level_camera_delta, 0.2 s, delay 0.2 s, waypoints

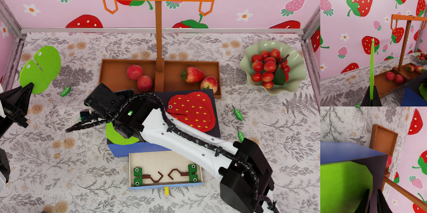R -109 708 350, -13 76 64, -15 -65 75, 12. L -341 598 339, 50 -2 87, 87 0 -50, 3. Camera 867, -1 90 43, 100 1 0

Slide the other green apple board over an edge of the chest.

R500440470507502500542 L500499500500500500497
